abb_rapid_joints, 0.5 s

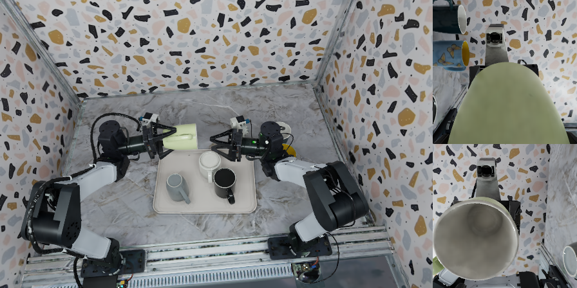R joints 18 85 34 47 -59 87, 296 -54 223, 22 97 -5, -1 -5 -100, 54. L joints -13 89 43 42 70 -87, 314 73 248, 13 -99 -1, 2 -1 100, 76. Camera -171 -40 943, 54 -2 -84, -8 -100 -2
T_ROB_R: MoveAbsJ [18.3,85.5,34.4,47.2,-58.9,87.4], vmax, fine, tool0;
T_ROB_R: g_MoveTo 54.0;
T_ROB_L: MoveAbsJ [-12.9,89.0,42.9,42.3,70.1,-87.4], vmax, fine, tool0;
T_ROB_L: g_MoveTo 75.7;

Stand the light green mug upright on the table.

T_ROB_R: MoveAbsJ [28.0,96.0,41.6,51.1,-48.0,88.8], vmax, fine, tool0;
T_ROB_R: g_MoveTo 54.2;
T_ROB_L: g_MoveTo 34.8;
